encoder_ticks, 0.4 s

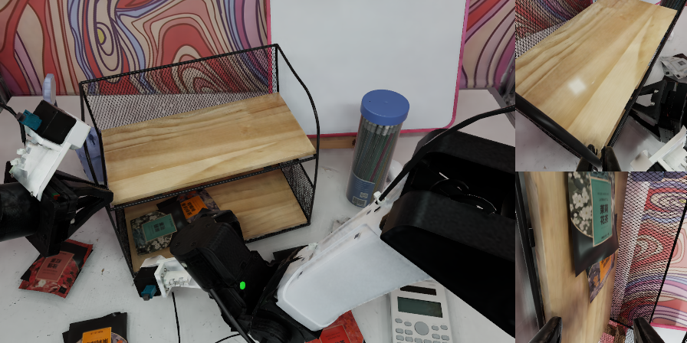R joints 62 118 54 31 36 -71, 316 70 54, 85 31 -43, 39 19 90, 51. L joints -6 51 33 -18 31 21, 275 188 188, 64 -58 -51, -67 -75 1, 4. Camera -65 -5 572, 70 1 -71, -1 -100 -2
2750,3394,2662,2398,2461,1237,51,1983,2632,2426,1843,2395,2287,4

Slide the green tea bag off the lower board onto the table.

2748,3384,2660,2426,2463,1234,52,1983,2632,2426,1843,2395,2287,1
